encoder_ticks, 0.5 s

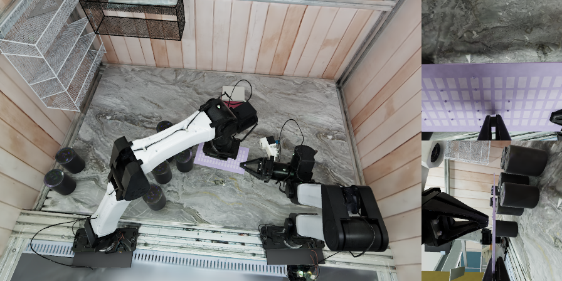R joints -2 75 7 46 -78 61, 206 -145 128, 23 97 -7, 11 -10 -99, 1. L joints -59 127 125 -84 0 -42, 230 -75 146, 6 -7 -100, -28 -96 5, 5. Camera -120 -24 871, 49 -2 -87, -2 -100 1
2031,2905,2128,2574,1166,2737,1,1381,3488,3475,1089,2044,1565,5

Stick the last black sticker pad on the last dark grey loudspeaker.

2032,2909,2128,2566,1184,2742,0,1553,3110,3044,1141,2052,1564,0
